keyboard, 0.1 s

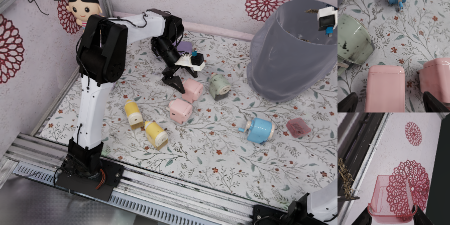R 437 274 557, -38 -26 89, -45 -79 -42, 54. L 58 606 504, 54 74 -40, -56 -4 -83, 83. Camera 695, -2 85 53, 100 2 0

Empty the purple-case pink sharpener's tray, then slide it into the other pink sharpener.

R> x21 L> a13 r4 s14
